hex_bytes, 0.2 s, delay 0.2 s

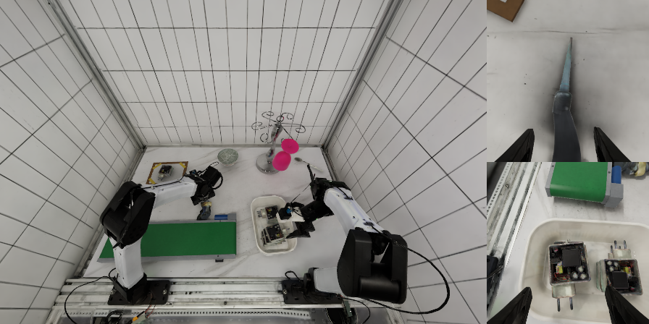R 160 674 251, -64 76 -12, -18 1 98, 78. L -206 772 438, -22 90 38, 87 1 49, 57. Camera 800, 0 76 65, 100 0 0

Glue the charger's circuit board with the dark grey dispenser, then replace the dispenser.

8008008008008008002BA7FC7F980280380680A747
